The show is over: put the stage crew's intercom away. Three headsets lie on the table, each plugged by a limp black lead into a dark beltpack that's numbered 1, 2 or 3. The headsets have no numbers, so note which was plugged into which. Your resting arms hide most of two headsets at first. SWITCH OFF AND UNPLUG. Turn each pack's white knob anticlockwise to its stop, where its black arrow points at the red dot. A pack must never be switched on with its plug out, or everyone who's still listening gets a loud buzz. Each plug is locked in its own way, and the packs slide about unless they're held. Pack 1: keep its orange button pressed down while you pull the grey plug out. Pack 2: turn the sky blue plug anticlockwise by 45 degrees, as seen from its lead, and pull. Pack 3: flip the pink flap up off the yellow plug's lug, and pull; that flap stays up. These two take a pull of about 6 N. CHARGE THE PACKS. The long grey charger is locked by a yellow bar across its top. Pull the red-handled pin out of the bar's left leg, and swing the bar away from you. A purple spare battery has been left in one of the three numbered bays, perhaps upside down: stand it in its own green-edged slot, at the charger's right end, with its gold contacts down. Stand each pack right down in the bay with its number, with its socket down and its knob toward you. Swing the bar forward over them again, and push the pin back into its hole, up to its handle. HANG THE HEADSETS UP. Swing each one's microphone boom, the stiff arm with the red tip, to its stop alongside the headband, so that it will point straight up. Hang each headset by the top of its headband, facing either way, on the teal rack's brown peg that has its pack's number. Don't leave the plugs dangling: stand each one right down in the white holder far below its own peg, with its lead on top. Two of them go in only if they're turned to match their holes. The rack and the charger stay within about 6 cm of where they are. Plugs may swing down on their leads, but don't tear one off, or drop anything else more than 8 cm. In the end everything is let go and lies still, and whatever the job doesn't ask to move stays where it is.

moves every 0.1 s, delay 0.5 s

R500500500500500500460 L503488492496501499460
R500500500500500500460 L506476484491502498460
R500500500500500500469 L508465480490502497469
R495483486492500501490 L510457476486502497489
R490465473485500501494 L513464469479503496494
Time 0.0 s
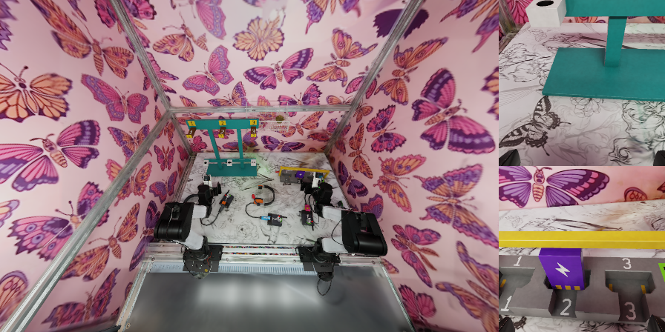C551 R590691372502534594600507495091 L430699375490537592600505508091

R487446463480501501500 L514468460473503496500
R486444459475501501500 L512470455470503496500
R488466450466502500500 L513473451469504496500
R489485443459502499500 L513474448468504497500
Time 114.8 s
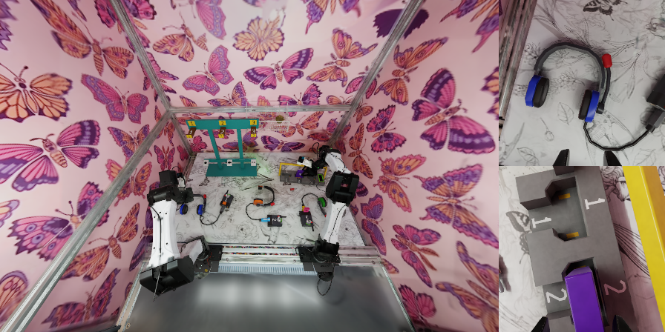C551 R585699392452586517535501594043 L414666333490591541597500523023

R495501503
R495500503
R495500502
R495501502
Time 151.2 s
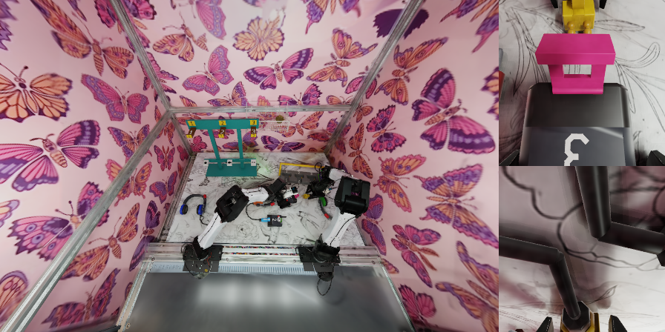C551 R591715357460591494514500401037 L559716351570571509513499401082

L505495504502500497500
R503486500501498500500 L497489503502500497500
R507471500502496500500 L490483501502501498500
R510459499503495499500 L484477498
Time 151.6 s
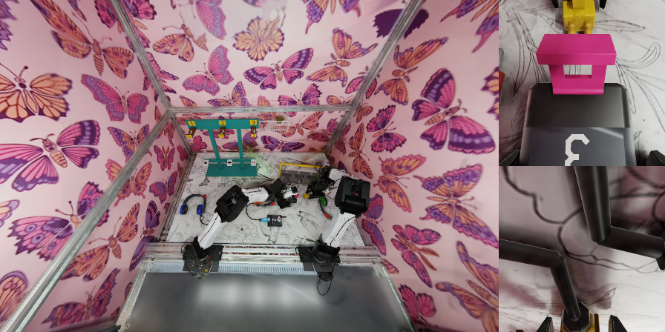C551 R591716357460591494515500401037 L559716351570570509513499401082

R500458495506489500500 L475468497
R489460489509483501500 L471458497
R480464486512478502500 L470449497502502497500
R476467487515476503500 L472444497503503495500
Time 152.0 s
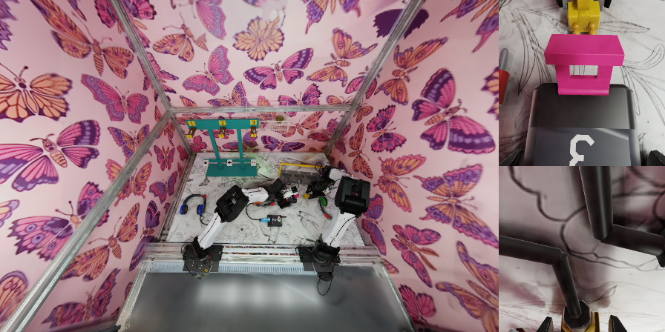C551 R592713357460591494516501401037 L559716352571570511514501401082

R473472487515475504500 L474442494505505494500
R473476486515475504500 L475444490506506494500
R474479487515476504500 L474450484508509494500
R474480487516476504500 L474454480510510493500
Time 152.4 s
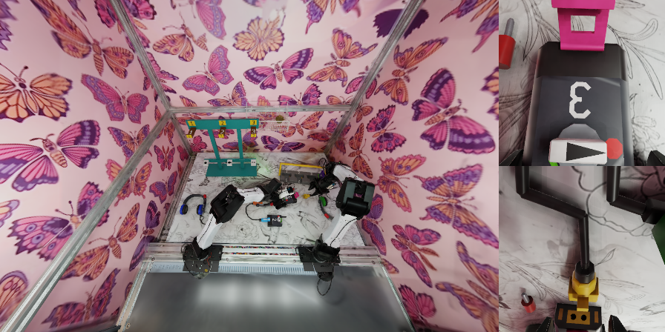C551 R593704357461592496528508404037 L548713350567573510517499401082

R475481488516475504500 L474460475512512493500
R475483489517475504500 L475463473514513493500
R476485489518475504500 L478467474516515492500
R475487488518475504500 L479469475517515491500
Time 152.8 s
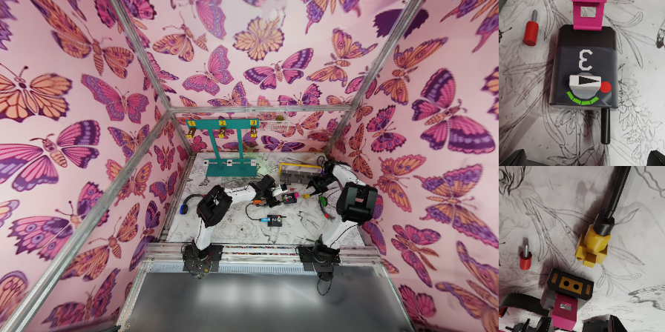C551 R586697355460592499549521416037 L537703348567573511516500401082

R476487489519475504500 L481476477518515490500
R476488491520475504500 L482481477518515490500
R477490490520476504500 L484487479518514489500
R477491490521476504500 L486490481518514489500
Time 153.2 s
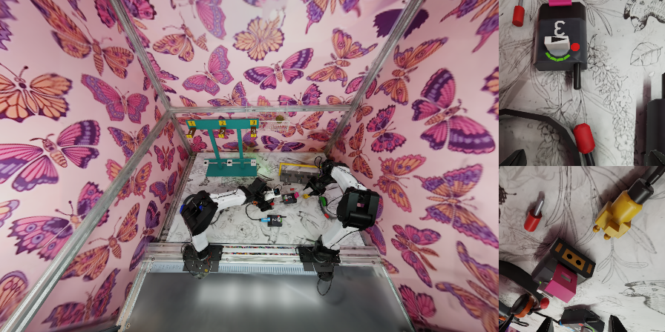C551 R579693351458591501567532433037 L525700338567574510508506401082

R477491490521476504500 L488493483519513489500
R477491491521475504500 L490494484519513489500
R478492491521475505500 L491495485519513488500
R478494490521475505500 L491495486519513488500
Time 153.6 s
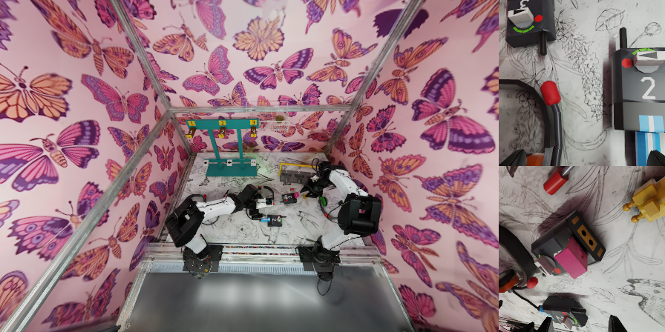C551 R573691347456590503580541456037 L514702329568572510498515401082

R478495489521475505500 L500487494516510488500
R478494489522475505500 L509478502514508488500
R478494489522476505500 L512477505510506491500
R479495488522476505500 L512478505508505492500
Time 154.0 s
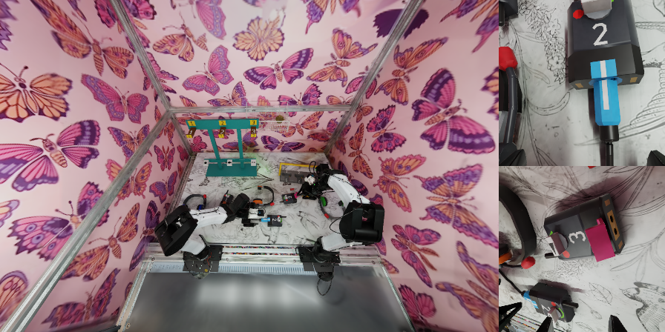C551 R567690343453588506586547482037 L504711320569571510489524404082

R479497488522476505500 L511479505507505492500
R479497488522476505500 L511479505507505492500
R480499488522476505500 L510480504506504493500
R480498488522476506500 L508485503504503494500
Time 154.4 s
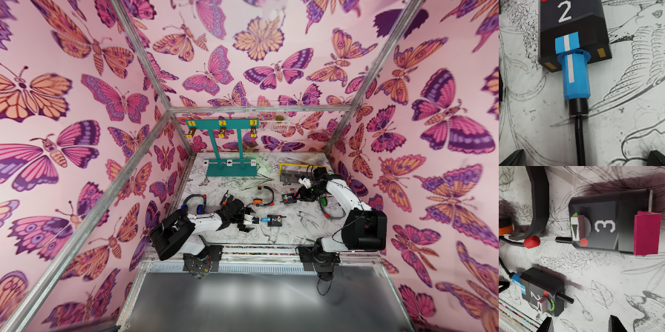C551 R562691338450586508586549510037 L502712318573568512485532406082

R481500487522476506500 L505490503502501496500
R480501487523475506500 L503495502
R481502487523475506500 L502497502
R481503487523476506500 L501498502
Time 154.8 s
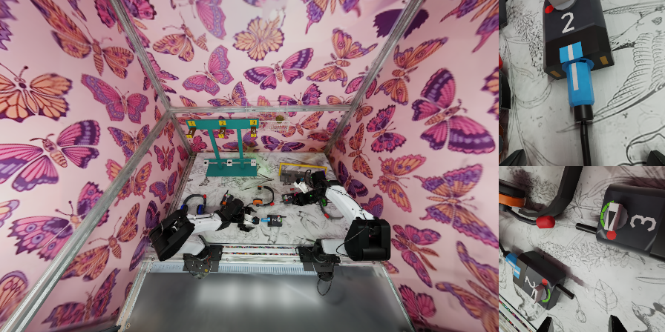C551 R558692333447584510581546537037 L503710318576564512484536408082

R482505487523476507500 L501499502
R482506486523476507500
R482508486523476507500
R482509487524476507500
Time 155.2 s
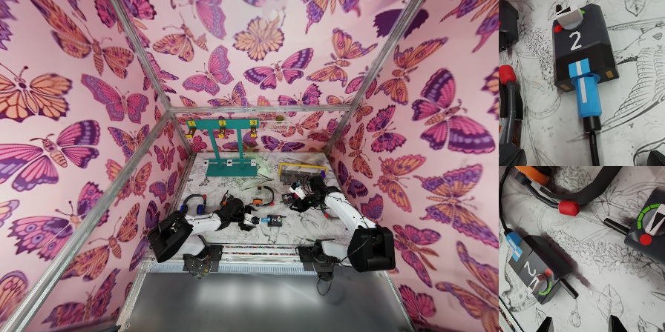C551 R554694327443582511568540561037 L504707318578562512484538409082

R483509488523478507500
R484507490521480507500
R485504493519483507500
R488500497515488507500
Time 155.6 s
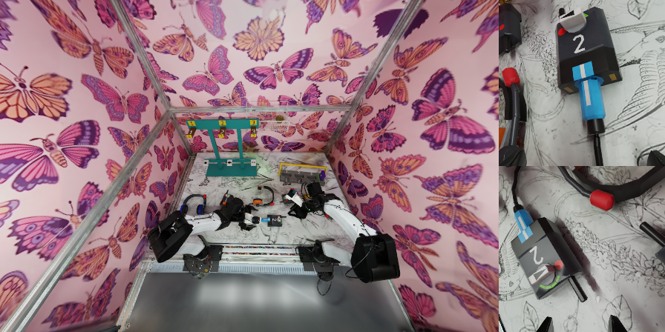C551 R550699322439579511552529580037 L505707319578561512484539409082

R489499498513489507500
R489498497512490506500
R489500495511490506500
R490500493510490506500
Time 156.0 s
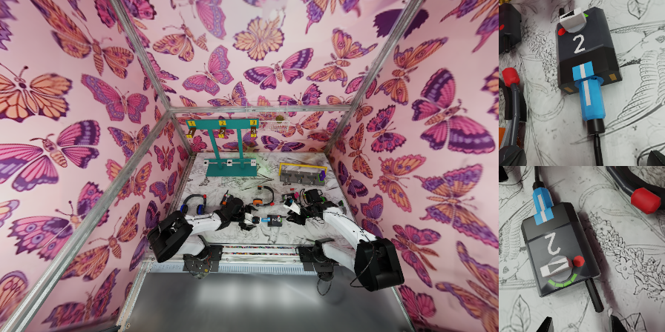C551 R547704317436576511535516592037 L505707319578561512484539409082

R490500494510491506500
R490500494510491506500
R491498496508493506500
R492496498506495506500
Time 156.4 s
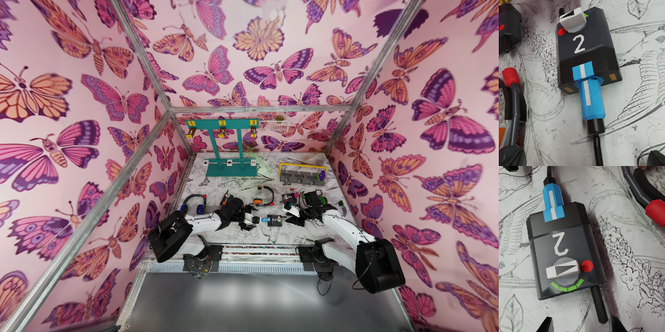C551 R546706316434575512526508596037 L505707319578561512484539409082

R493495499505497505500
R493495498504497505500
R493495497503498505500
R494496497503498505500
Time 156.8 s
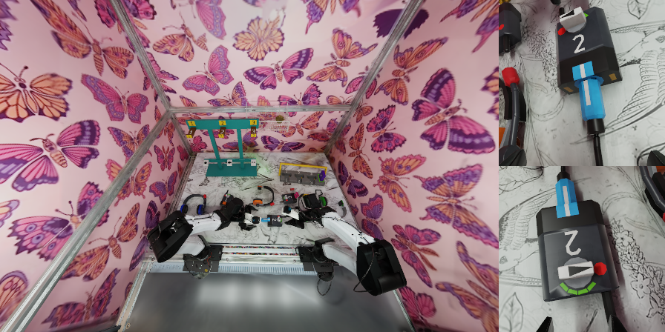C551 R545708314433573511520503598037 L505707319578561512484538409082

R495496498502498504500
R496497499501499503500
R498498500
hold
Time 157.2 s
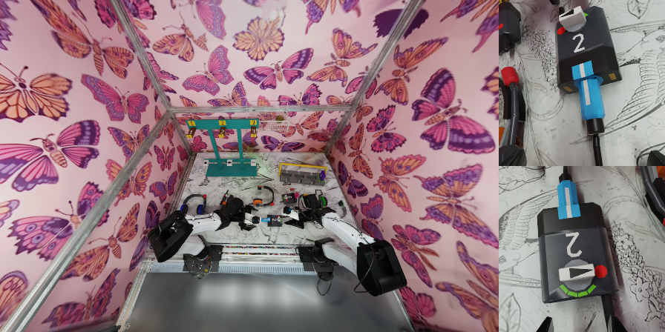C551 R545707314432572512518500598037 L505707319578561512484538409082

hold
hold
hold
R501501500500500499540 L500500500500500501460
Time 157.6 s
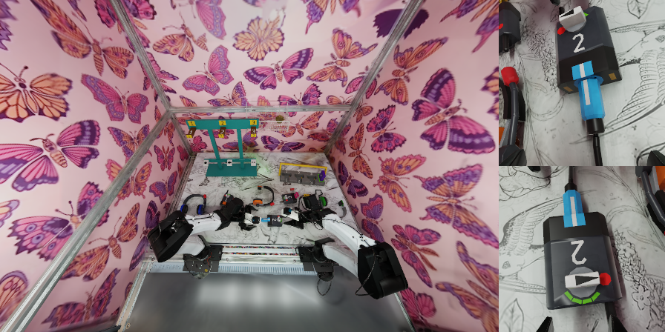C551 R543706314430570513517499599037 L505707319578561512484538409082

R501501500500500500540 L500500500500500501460
R501501500500500500531 L500500500500500501469
R500500500500500500510 L499501498500500501489
R500500500500500500505 L498502498499501501494
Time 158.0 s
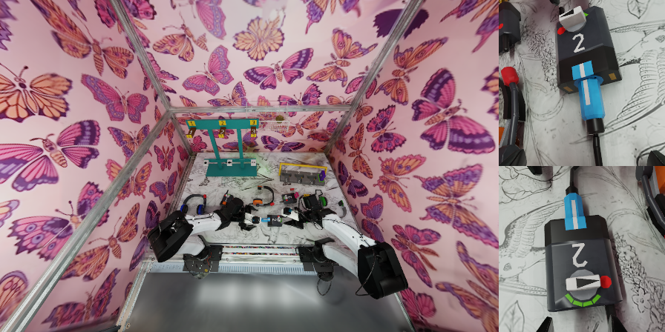C551 R543706314429569512517499599037 L505707319578561512484538409082

L499502497
L499501498
hold
R492507501499496500500 L509505496500496500500
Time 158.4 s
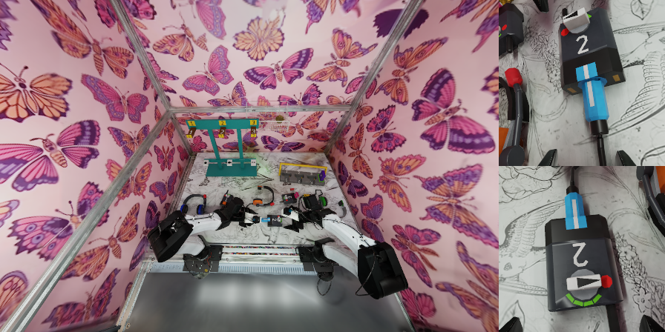C551 R543706314429569512516499599085 L505707319578561513485539409034

R486512502499492500500 L517509495500493500500
R482515503499490500500 L521512495500490500500
R483512506501491501500 L519512499501488499500
R487502509504495502500 L511505505502489498500
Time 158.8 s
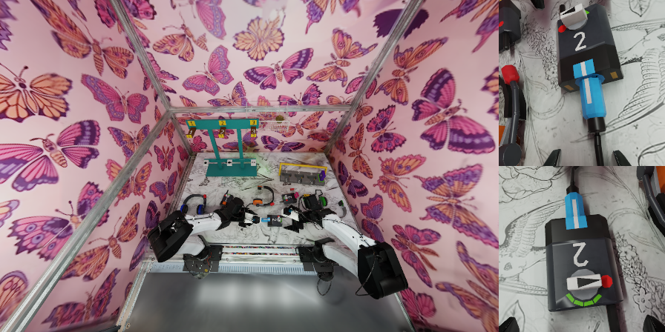C551 R543706314429569512516499599085 L504707319577562513484538409034

R488501509504497502500 L508503508502491497500
R489501509504498502500 L507503508502493497500
R489503507 L507505504501496498500
R490504506 L508504503501497498500
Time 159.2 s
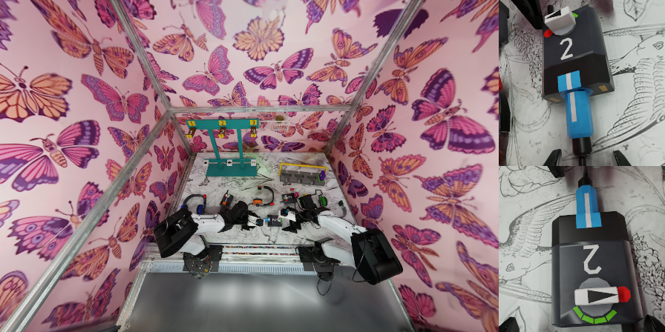C551 R540712313429571503509504600085 L510711316575564515487537408034

R491505505 L509501503501498498500
R492507504 L510501504502498498500
R493508503 L510502503
R496506502 L506502502
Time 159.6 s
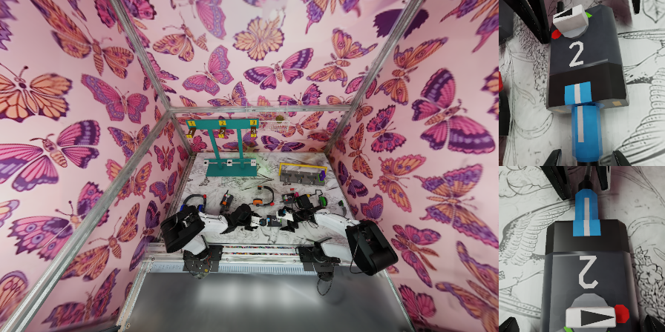C551 R537713314428570503504501600085 L512713317574564520492537408034

R498505503 L503503501
R500504503499502498500 L501503500
R501504502499502498500 L501503500
R501504502499502498500 L500503499
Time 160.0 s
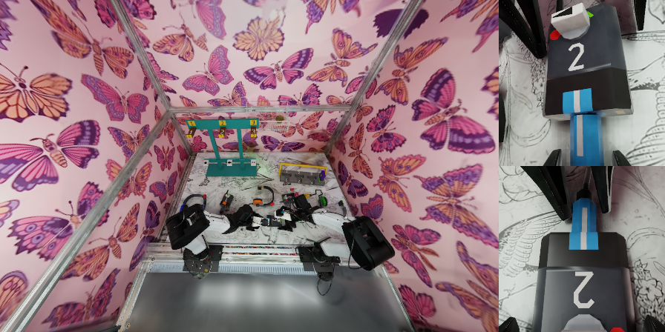C551 R534714315427568502503500600085 L514714318575563521494538408034

R501504502499502498500 L500503499
R501504501 L500503499
R501503501 L499503499
L498503499
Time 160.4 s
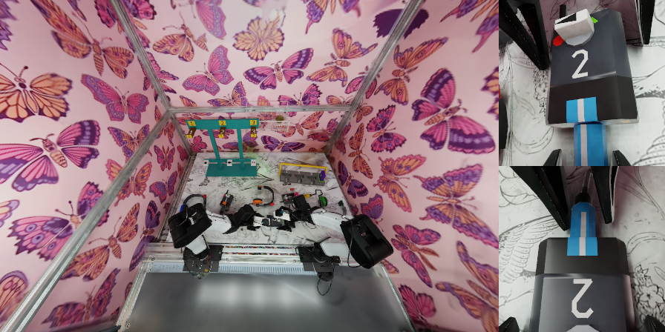C551 R534714315427568503503499600085 L515714318575562521494539408034

L498503499
L498503498
L498503498
L498503498
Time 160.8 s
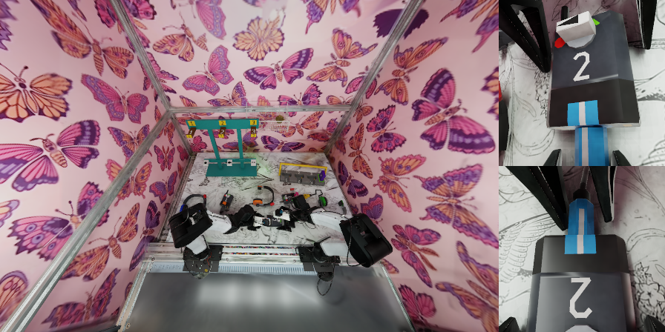C551 R534715315428569503505500600085 L515714318575562523495539408034

R500500499500500500465 L497503498499500500474
R500500499500500500465 L497503498499500500474
R500500499500500500480 L498501499499500500486
R500500499500500500487 L499501499499500500487
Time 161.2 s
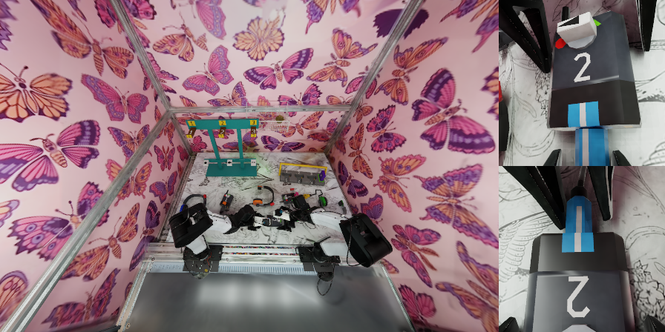C551 R534715315428569504505500600085 L515714318575562523495539408034

R500500499500500500487 L499501499499500500487
R500500499500500500487
R503503497498501498490 L498501499491500500490
R506507496497501496490 L498501500483500500490
